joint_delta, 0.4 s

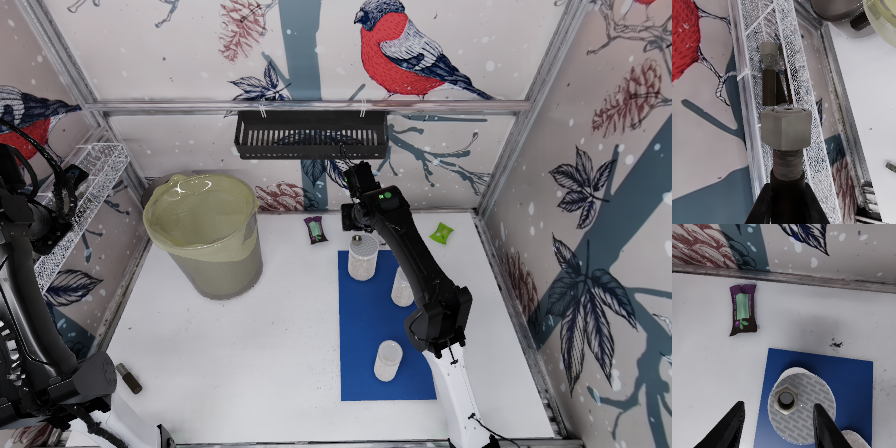R joints 25 139 153 -70 8 15, 536 -89 216, 57 11 -82, 12 -99 -5, 49. L joints 26 101 144 -88 -12 54, 327 499 429, 53 49 -69, -19 -72 -66, 21. Camera -83 -33 894, 67 0 -75, 0 -100 0

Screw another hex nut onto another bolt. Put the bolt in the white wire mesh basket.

R498507483482493493501 L566523446501444465479
